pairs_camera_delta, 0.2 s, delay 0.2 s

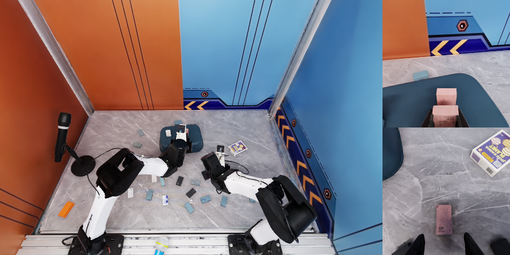R 125 188 911, 11 -6 99, 99 11 -10, 43. L -34 38 975, 17 -61 78, 99 12 -12, 23. Camera 872, -1 -65 -76

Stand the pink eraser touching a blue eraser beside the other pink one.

R: position x=+0 y=+0 z=+0 grip=+1 | L: position x=+1 y=+2 z=+2 rotation rx=-0.3 ry=+0.2 rz=+0.4 grip=-10
